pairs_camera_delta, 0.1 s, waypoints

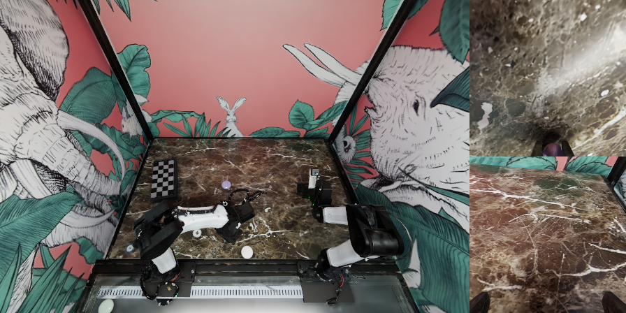R 371 133 955, 10 -38 92, 99 -1 -11, 93. L -26 351 833, -2 64 77, 78 49 -39, 15. Camera 887, 0 -63 -77

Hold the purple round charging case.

R: position x=+0 y=+0 z=+0 | L: position x=+4 y=+1 z=+0 rotation rx=+0.5 ry=+0.9 rz=+0.4 grip=-4
